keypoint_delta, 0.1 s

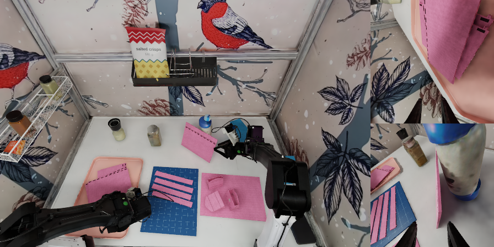R 144 753 525, -79 46 40, 57 35 74, 41. L -327 762 287, -60 54 59, 22 82 -53, 26. Camera 875, -1 74 67, 100 2 0

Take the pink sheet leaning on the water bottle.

R480512520501501500508502506 L500500500501504497499497502
